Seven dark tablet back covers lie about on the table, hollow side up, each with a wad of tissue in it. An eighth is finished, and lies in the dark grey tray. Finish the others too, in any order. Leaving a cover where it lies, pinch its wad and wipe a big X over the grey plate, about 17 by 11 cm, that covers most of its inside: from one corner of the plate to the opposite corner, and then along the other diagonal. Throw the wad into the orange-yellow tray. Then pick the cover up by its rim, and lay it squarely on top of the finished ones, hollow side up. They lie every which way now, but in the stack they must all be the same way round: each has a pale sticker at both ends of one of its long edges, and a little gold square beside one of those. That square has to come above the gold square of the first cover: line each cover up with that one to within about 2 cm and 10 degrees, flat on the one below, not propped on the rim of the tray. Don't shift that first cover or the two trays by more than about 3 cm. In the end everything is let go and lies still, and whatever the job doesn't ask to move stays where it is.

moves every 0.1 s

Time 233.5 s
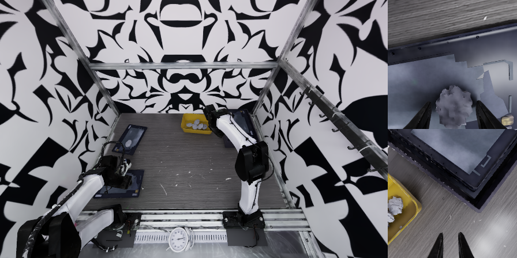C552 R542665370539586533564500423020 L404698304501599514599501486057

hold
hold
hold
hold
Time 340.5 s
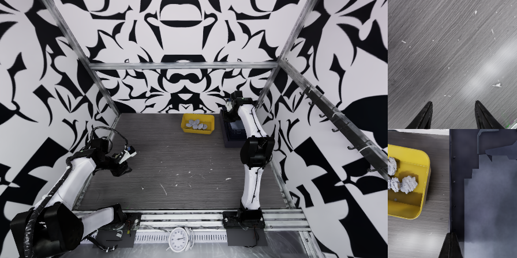C552 R556664394496592540599499511002 L411677318526594523570498429054

R515494507502508496499
R515494506502507496499
R515494506502507496499
R513494506502506497499
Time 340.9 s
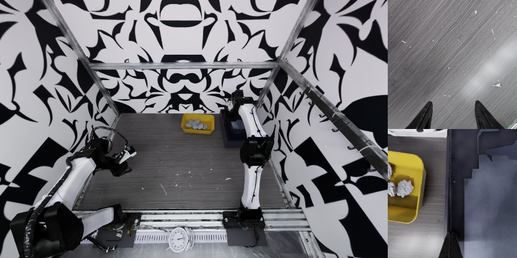C552 R558663395498592540600499507002 L411677318526594523570498429054

R510494505502505497499
R508494503501504496499
R507493503502503496499
R507493503502503496499
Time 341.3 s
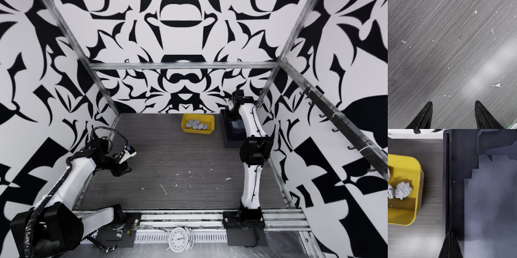C552 R559663396499592540600499505002 L411677318526594523570498429054

R507495502502502496499
R506495502502502497499
R504495502502501498499
R502495502
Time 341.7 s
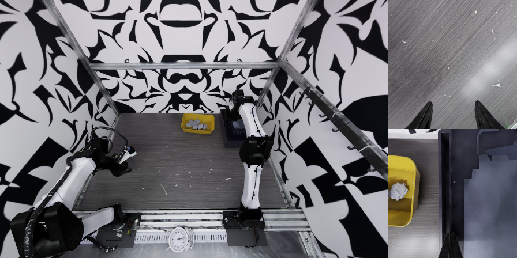C552 R560663396502592540600496504002 L411677318526594523570498429054

R501495502
R500495502
R500495502
R500496501
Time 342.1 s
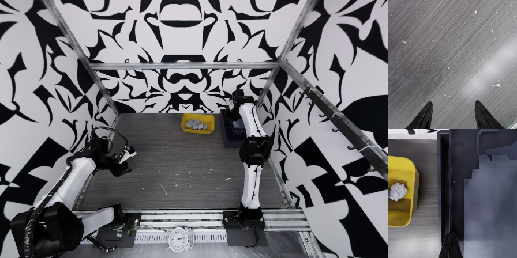C552 R560663396503591540600496503002 L411677318526594523570498429054

R500496501
R499497501
R500497501
R500497501
R500497500
R500498500
R499498500
R500498499
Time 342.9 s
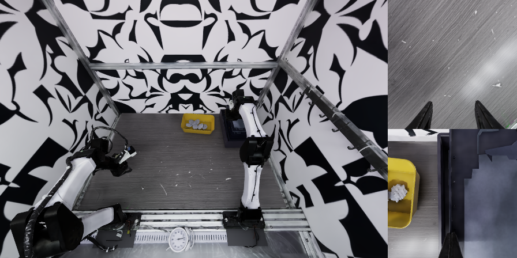C552 R560663397503591541600496503002 L411677318526594523570498429054

R499498499
R500498499
R499498499
hold
R500498499
R500498499
R500507499
R501513499
R501518499
R501517501
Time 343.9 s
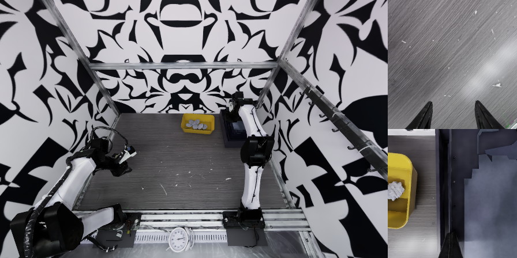C552 R560666395503592540600496503002 L411677318526594523570498429054

R501513503
R501509503
R501507502
R501506502
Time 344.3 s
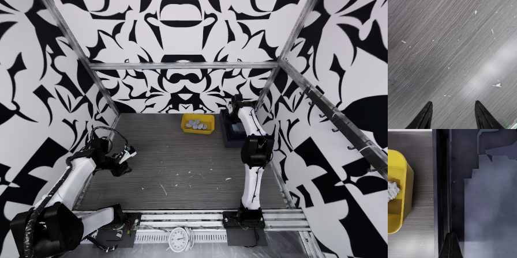C552 R561671396503592540600496503002 L411677318526594523570498429054

R501507501
R500507501
R500506500
R500505500
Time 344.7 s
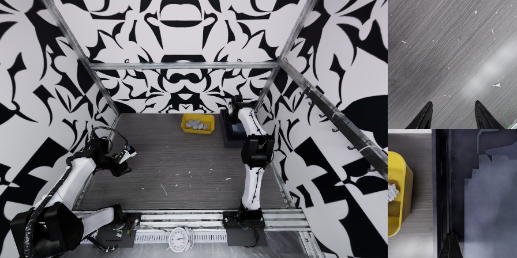C552 R561671396503591542600496503002 L411677318526594523570498429054

R500504499
R500505499
R500505498
R500505499
R500504498
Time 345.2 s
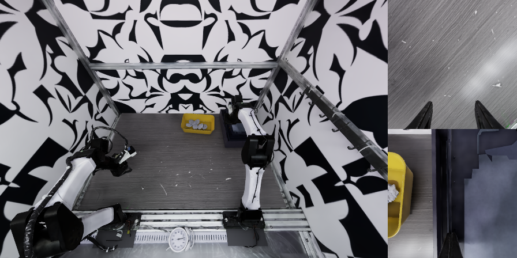C552 R561672397503591542600496503002 L411677318526594523570498429054

R500503498
R500503498
R500503498
R500503498
R500503498
R500503498
R500503498
R500503498
R500503498
R500502498499500500515
R500502498499500500515
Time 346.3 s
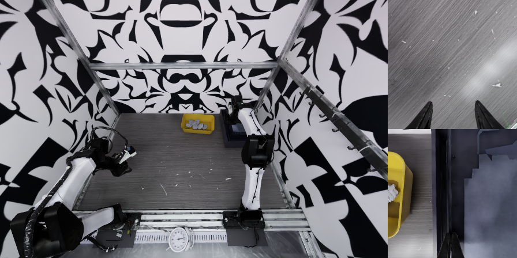C552 R561672396502591542600496503010 L411677318526594523570498429054

R500502498499500500512
R501502499
R501502499
R501502499
R501481491
R501460484
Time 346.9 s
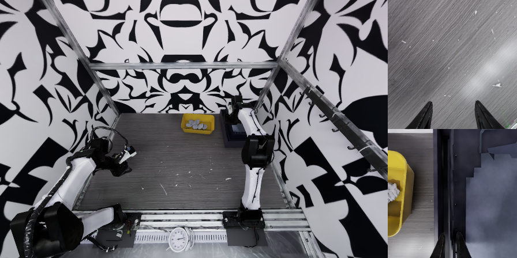C552 R561672395502591541600496503016 L411677318526594523570498429054

R499455472502502499500
R496452466508503500500
R495462467509504500500
R492478472513505500518
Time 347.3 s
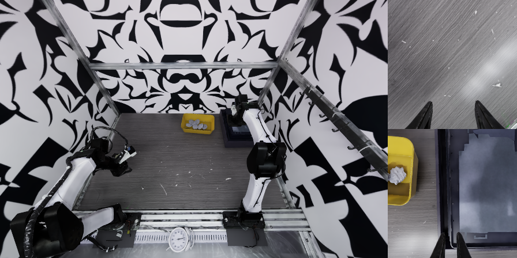C552 R562660382504590542600495501019 L411677318526594523570498429054

R490494478516506500518
R487507475516506500510
R484502478519506500517
R485493484523506500517
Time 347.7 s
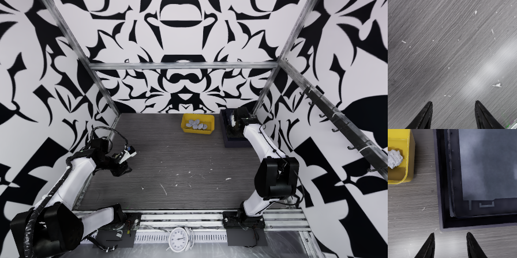C552 R559665366508587548600493496044 L411677318526594523570498429054

R487490486524507501510
R488490485524507501500
R488492484523508500500
R488493485521507500500
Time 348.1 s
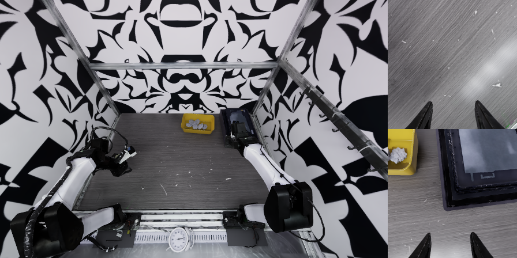C552 R556667354512579560599492490049 L411677318526594523570498429054

R491490495518506501500
R494489499516506501500
R494489500515506501500
R492493496513505501500
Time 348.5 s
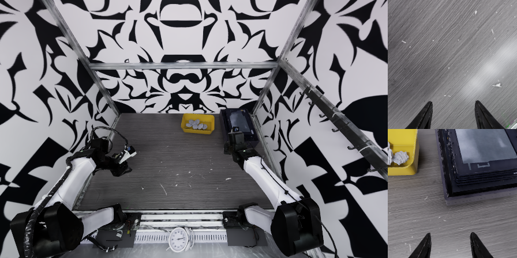C552 R555668349515573567599492486049 L411677318526594523570498429054

R493492497512504501500
R494491500511504501500
R495491502510504501500
R494492503509504501500
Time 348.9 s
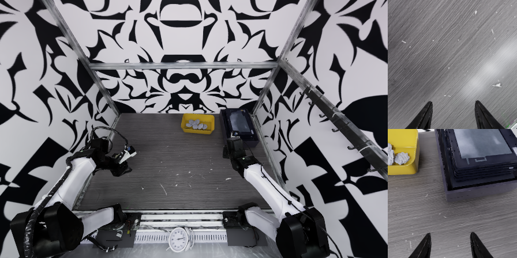C552 R554668344518568571598492483049 L411677318526594523570498429054

R495493503509503502500
R494493502508503502500
R495493502508503502500
R494491505507502502500
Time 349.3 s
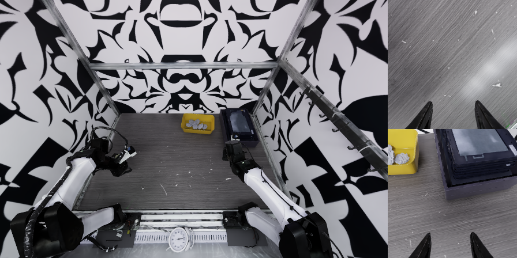C552 R554669342519566572598492482049 L411677318526594523570498429054

R495491507507502502500
R495492509506502502500
R495492509505501502500
R495492509505501502500
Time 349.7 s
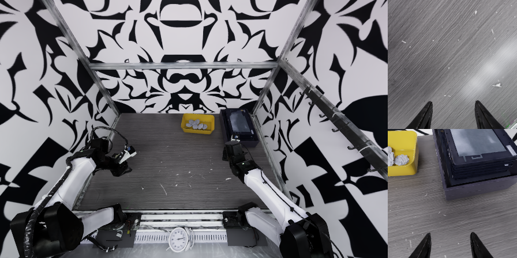C552 R554669341519565573598493481049 L411677318526594523570498429054

R495493509505501502500
R495493508504501501500
R496495506503500501500
R498498504
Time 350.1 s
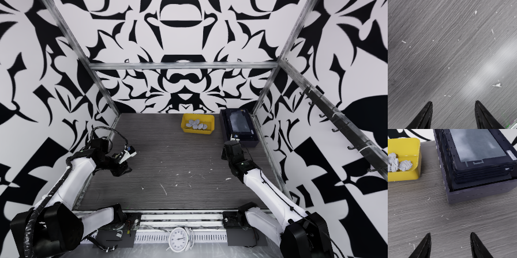C552 R552667343519563576598495480049 L411677318526594523570498429054

R499498503
R500499502
hold
hold
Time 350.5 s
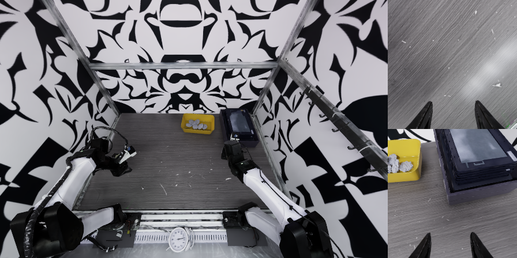C552 R552667344519562576598495480049 L411677318526594523570498429054

hold
hold
hold
hold
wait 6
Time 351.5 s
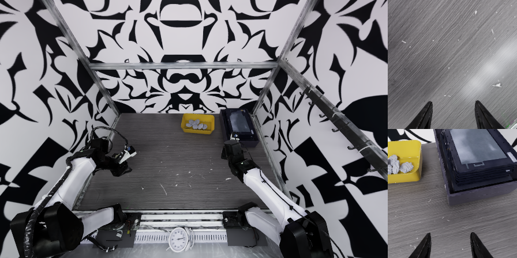C552 R552667344519562576598495480049 L411677318526594523570498429054

hold
hold
hold
hold
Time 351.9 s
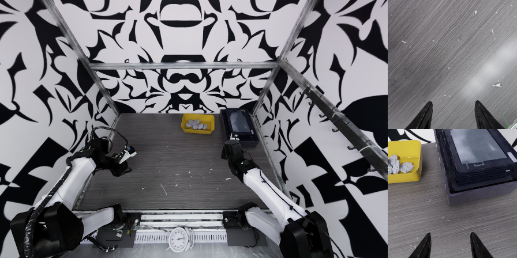C552 R552667344519562576598495480049 L411677318526594523570498429054

done
